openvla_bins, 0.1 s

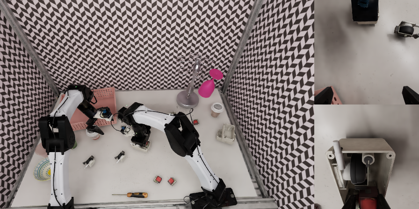R -64 199 908, 15 69 71, 35 -71 61, 28. L -266 113 922, 57 68 47, -36 71 -60, 88. Camera 874, 0 -65 -76

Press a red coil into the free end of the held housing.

127 127 128 128 128 128 0 128 128 128 128 128 128 240
